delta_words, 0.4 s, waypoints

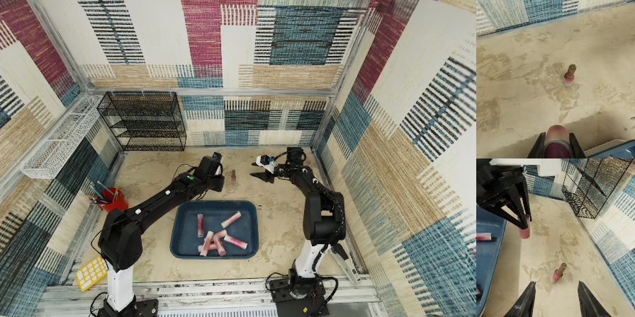R 82 711 564, -92 29 27, 19 -29 94, 44. L -76 745 532, 25 73 63, 94 -3 -34, 24. Camera 911, 1 75 66, 100 -2 0

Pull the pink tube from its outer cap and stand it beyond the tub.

R right 27 down 5 near 51 tipaway 5 cw 2 tipright 8 close 1 L right 41 down 7 away 23 cw 1 tipleft 1 close 24
